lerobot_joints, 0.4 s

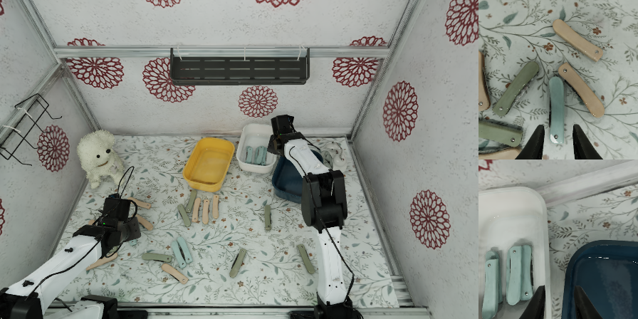R joints 10 134 115 -38 13 24, 591 -228 105, 62 -11 -77, -27 -96 -8, 32. L joints -8 66 31 -26 -16 -22, 266 309 69, 51 17 -84, 31 -95 -1, 28. Camera -130 -62 893, 64 0 -77, 0 -100 0
{"right_j1.pos": 10.2, "right_j2.pos": 134.0, "right_j3.pos": 115.1, "right_j4.pos": -37.9, "right_j5.pos": 12.7, "right_j6.pos": 24.3, "right_grip.pos": 34, "left_j1.pos": -8.4, "left_j2.pos": 66.1, "left_j3.pos": 31.1, "left_j4.pos": -26.4, "left_j5.pos": -16.0, "left_j6.pos": -21.7, "left_grip.pos": 29}

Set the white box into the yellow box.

{"right_j1.pos": 10.7, "right_j2.pos": 132.6, "right_j3.pos": 114.2, "right_j4.pos": -35.7, "right_j5.pos": 9.8, "right_j6.pos": 23.5, "right_grip.pos": 33, "left_j1.pos": -8.4, "left_j2.pos": 66.1, "left_j3.pos": 31.1, "left_j4.pos": -26.4, "left_j5.pos": -16.0, "left_j6.pos": -21.7, "left_grip.pos": 28}
